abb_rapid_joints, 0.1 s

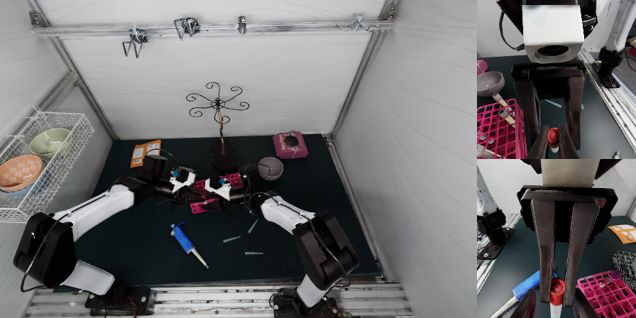R joints 31 94 55 11 -59 -25, 271 32 187, -7 96 -26, 100 7 0, 40. L joints -20 87 57 -17 66 43, 273 43 209, -5 -96 -28, -100 5 1, 13. Camera -112 -110 876, 64 5 -77, 6 -100 -1
T_ROB_R: MoveAbsJ [31.4,94.2,54.6,10.7,-59.0,-25.4], vmax, fine, tool0;
T_ROB_R: g_MoveTo 39.9;
T_ROB_L: MoveAbsJ [-20.0,86.8,57.3,-16.8,66.1,43.5], vmax, fine, tool0;
T_ROB_L: g_MoveTo 13.2;

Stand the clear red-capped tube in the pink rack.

T_ROB_R: g_MoveTo 34.6;
T_ROB_L: g_MoveTo 0.0;
